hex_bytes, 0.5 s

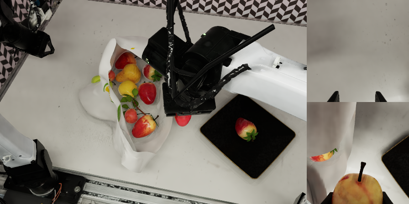R 65 520 316, -2 96 26, 100 0 7, 47. L -326 565 550, 18 87 45, 93 0 -37, 39. Camera 690, -1 84 54, 100 1 0

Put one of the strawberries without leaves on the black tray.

7AAADD8787B37477028CD800800800800800800909
